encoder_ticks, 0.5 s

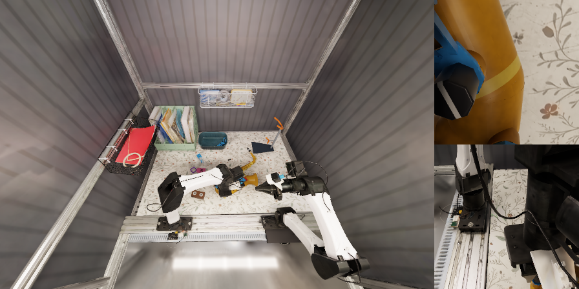R joints 3 44 55 -79 -73 -66, 94 -136 299, 1 96 -28, 100 -2 -2, 0. L joints -62 101 79 -67 -1 19, 146 15 107, 0 -2 -100, -99 -16 1, 25. Camera -125 54 897, 63 0 -77, -1 -100 -1
2086,2554,2674,1151,1217,1294,0,1339,3196,2946,1289,2040,2265,25

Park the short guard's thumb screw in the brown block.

2086,2554,2674,1151,1217,1294,0,1339,3202,2960,1273,2029,2288,26
